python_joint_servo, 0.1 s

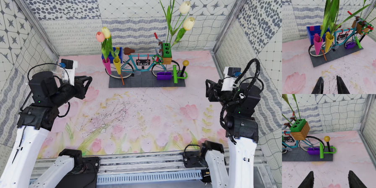R joints -19 32 43 -30 -20 1, 259 -323 298, 94 6 -33, 2 -99 -13, 49. L joints -9 48 54 -29 19 0, 288 208 320, 80 -47 -38, -44 -88 16, 18. Camera -117 2 858, 51 -2 -86, -5 -100 -1
right.servo_j([-0.330, 0.567, 0.757, -0.519, -0.345, 0.021])
right.gripper.move(0.049)
left.servo_j([-0.165, 0.835, 0.950, -0.513, 0.336, -0.005])
left.gripper.move(0.018)

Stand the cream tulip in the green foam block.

right.servo_j([-0.334, 0.569, 0.781, -0.515, -0.361, 0.024])
left.gripper.move(0.019)
